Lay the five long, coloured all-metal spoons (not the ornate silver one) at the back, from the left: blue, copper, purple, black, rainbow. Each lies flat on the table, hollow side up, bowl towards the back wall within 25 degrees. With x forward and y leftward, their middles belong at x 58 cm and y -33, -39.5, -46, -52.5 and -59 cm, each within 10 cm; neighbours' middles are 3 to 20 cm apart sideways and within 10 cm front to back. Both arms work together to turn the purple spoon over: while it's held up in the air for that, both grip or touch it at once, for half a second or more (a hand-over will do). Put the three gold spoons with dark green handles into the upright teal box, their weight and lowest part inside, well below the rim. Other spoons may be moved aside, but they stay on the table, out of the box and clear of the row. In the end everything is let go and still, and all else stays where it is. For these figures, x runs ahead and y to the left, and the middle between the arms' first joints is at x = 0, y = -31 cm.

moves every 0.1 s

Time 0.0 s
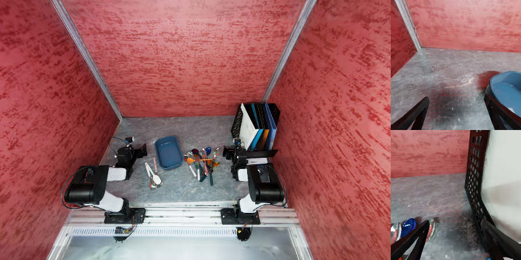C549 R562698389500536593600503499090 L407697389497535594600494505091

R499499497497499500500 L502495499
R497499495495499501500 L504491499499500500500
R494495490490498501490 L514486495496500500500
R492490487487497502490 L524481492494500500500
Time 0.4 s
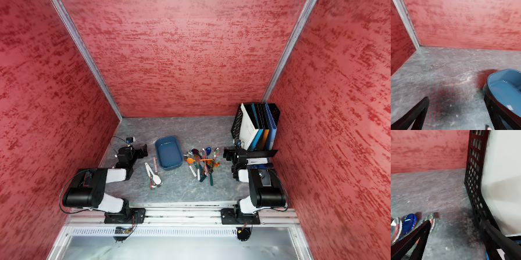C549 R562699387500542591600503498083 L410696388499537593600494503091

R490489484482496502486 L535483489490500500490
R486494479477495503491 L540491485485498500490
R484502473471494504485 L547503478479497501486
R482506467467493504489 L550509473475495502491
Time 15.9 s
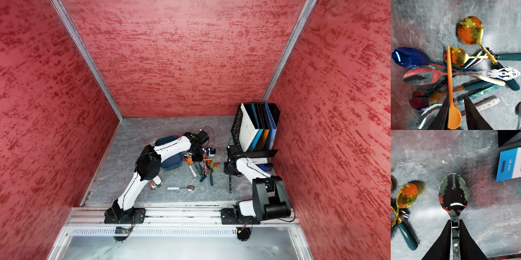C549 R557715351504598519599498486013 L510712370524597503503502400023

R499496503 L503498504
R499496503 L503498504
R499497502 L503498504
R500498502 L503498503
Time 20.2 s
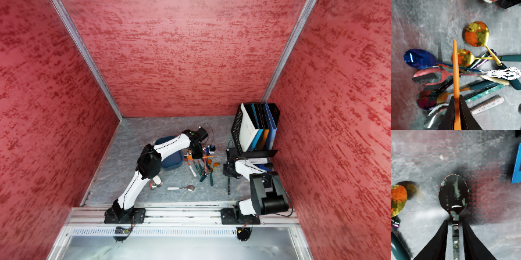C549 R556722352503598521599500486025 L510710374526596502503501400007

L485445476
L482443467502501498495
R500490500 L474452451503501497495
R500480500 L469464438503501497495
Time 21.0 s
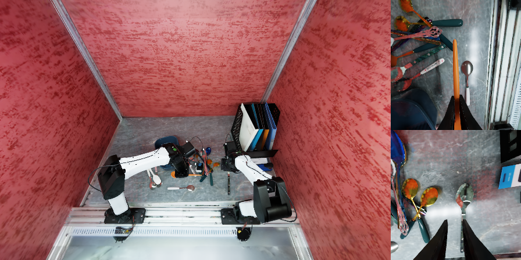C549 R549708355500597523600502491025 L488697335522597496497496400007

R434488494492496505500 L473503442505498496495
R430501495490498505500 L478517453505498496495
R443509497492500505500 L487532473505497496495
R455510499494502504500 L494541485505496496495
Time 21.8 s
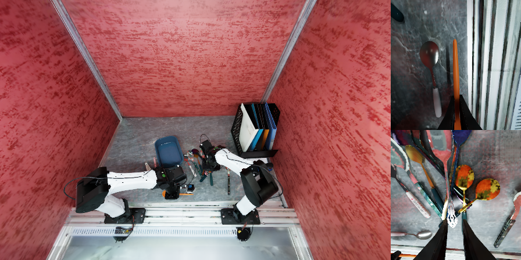C549 R522710354493599512600507498025 L478713316524597497497498400007

R494505504 L506499505504498497495
R495504502 L503499503504498498495
R496503501 L501500502503499499495
R497503501 L501500502503499499495
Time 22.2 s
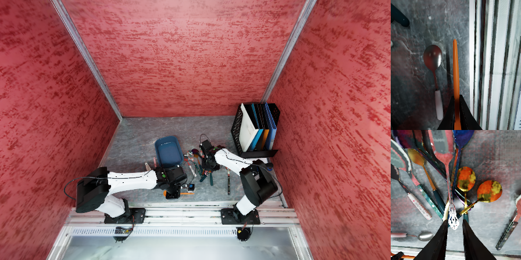C549 R522710354492599513600508497025 L479713317525597498498499400007

R497503501
R497503501 L501498501
R498503501 L500498501
R498501500 L500497501
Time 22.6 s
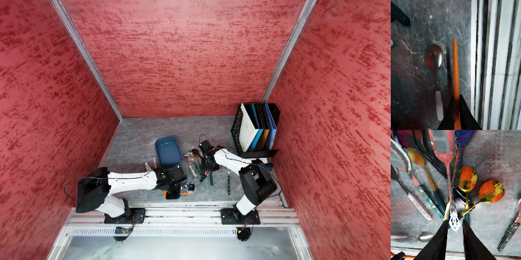C549 R521711354492599513600508497025 L479714317525597500498501400007

R499501500 L500497501
L501496500
L501497500
hold
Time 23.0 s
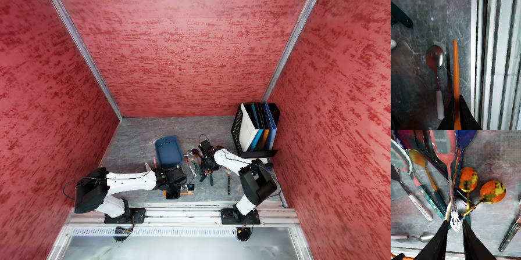C549 R521711355492599513600509497025 L479713317526597501498501400007

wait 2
R500504500500497500500 L499506500
R498509501500495500500 L499513500
R498512501500494500500 L499517500
R498514500500493500500 L500519500
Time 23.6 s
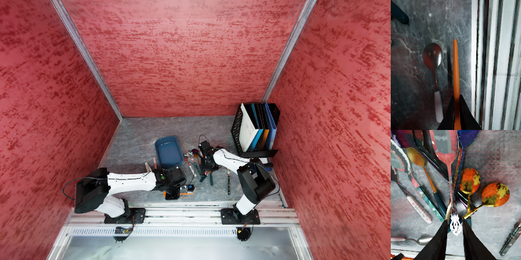C549 R520713355492599513600508498025 L478715317526596501498502400007

R498512500500493500500 L502517501
R498509501501494500500 L502516501
R498507501501496500500 L501513501
R499506500500497500500 L501512500
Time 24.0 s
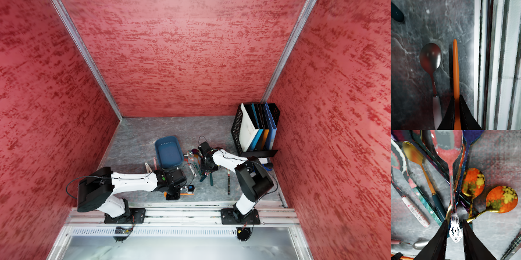C549 R520716355492599513600508502025 L479718317527596502498502400007

R500506500 L500510500
R500506499 L499509500
R501504498 L499508499
R501503498 L498508499
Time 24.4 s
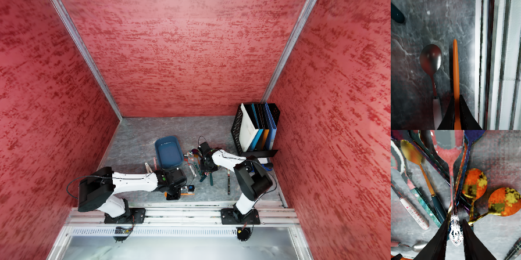C549 R520717356491599513600508502025 L480719318528596502498502400007

R501502498 L498508499
R501502498 L498507499
R501502498 L498504499
R501501498
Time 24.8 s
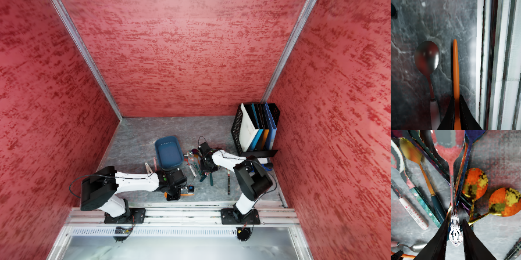C549 R520717355491599513600508503025 L479721317526597501498501400007

hold
hold
hold
R501500500500500500475 L500500500500500500514
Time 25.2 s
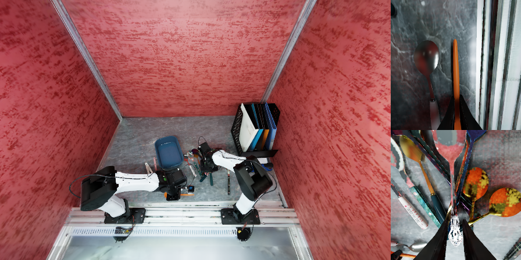C549 R520717355491599512600508504022 L479721317526597501498501400007

R501500500500500500475 L500500500500500500513
R500500500500500500482 L500499500500500500510
R500500500500500500482
R501491500500500500482
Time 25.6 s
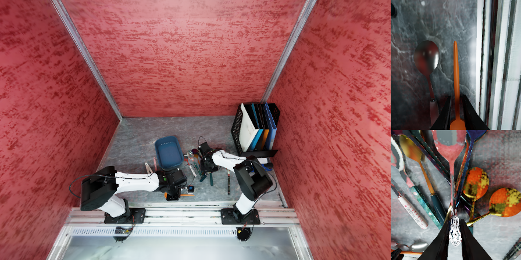C549 R520717355491599512600508504019 L479721317526597501498501400018

R500483500
R503469499 L501489500
R505456499 L501478500
R520451494504502501490 L506465503500497500500
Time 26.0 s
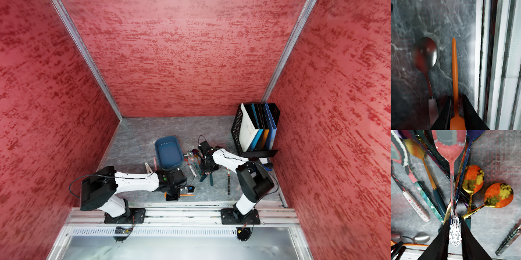C549 R520714354492599510600507505019 L478720317524597500498500400018

R534453488505502501490 L513453507500494499500
R559467476505504500490 L524455515500485500500
R575483466504504498490 L528464519499478503500
R581495459502504497490 L537481526497468507505
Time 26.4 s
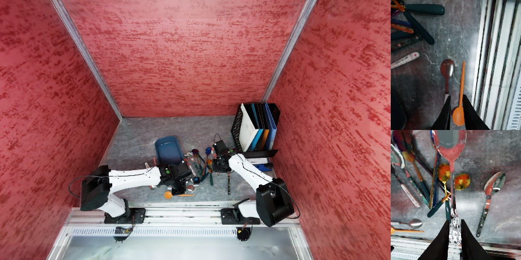C549 R539702347492598518600509498019 L488706322527596504512500401019

R577497462503502498490 L543495530495461510505
R567502468504499499490 L543503532495458511506
R558508471504496499490 L541503531496458510500
R540518477503493499490 L531504525498464509500
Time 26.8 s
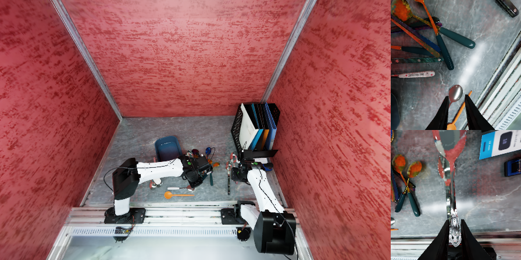C549 R563705337495598521599508487019 L506707333518598507548498412025

R527525484503492500490 L523506520499469508500
R512523494504491500490 L510509512499478507500
R505517504506492500490 L503512507499484506500
R501506511507494500490 L498510504500490505500
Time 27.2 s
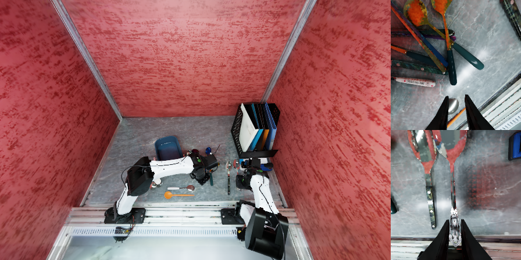C549 R568713331494598518599508492019 L511710337512599508565498424026

R501499512507496500490 L499508503501494504500
R500496510506498500490 L500503504502496502500
R500496508504499500490 L501500503502498502500
R499497506503500501490 L501499503
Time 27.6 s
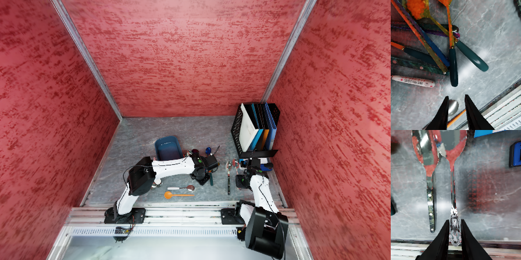C549 R568714332493598521600508495019 L511712337510599508568499427026

R500497505503500501490 L501499503
R500497504 L501499503
R500497503 L501499503
R500498503 L500500502
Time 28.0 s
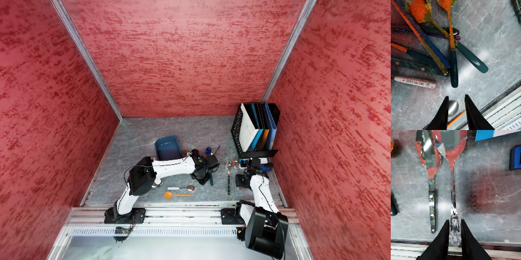C549 R568713333492597522600509496019 L511711338510599509568500427026

R500498502
R501498502
R500498501
hold
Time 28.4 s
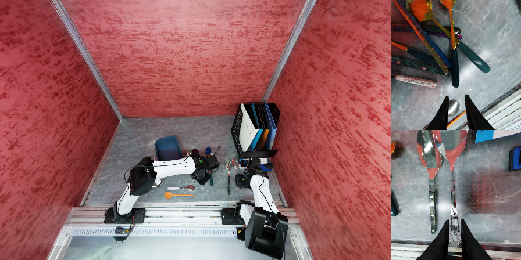C549 R568713333492597523600509496019 L511712338509599510568501427026

hold
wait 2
R501506500 L502507502
R501512500 L503514503500498500500
R501517499 L504519505
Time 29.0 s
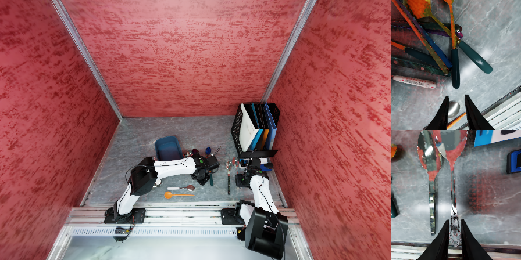C549 R568714334493597524600508496019 L510714338507599509569502427026

R500521497 L504521506
R500518498 L504517506
R500515500 L503514505
R500511501 L501512503
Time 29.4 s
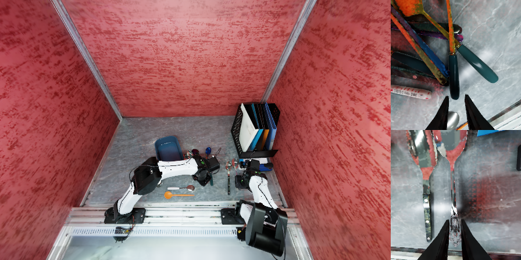C549 R568718334493597524600509496019 L512718338507599509569502428026

R499510499 L499512502
R499509498 L497512501
R499508496 L496512501
R499507496 L495511501
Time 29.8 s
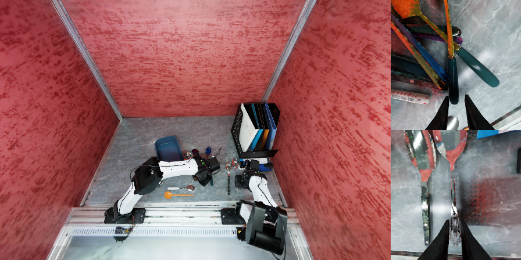C549 R569719335493597525600508496019 L513719339509599510569501428026

R499507495 L495509501
R499507495 L495508500
R499507494 L495508500
R498505495 L495508500
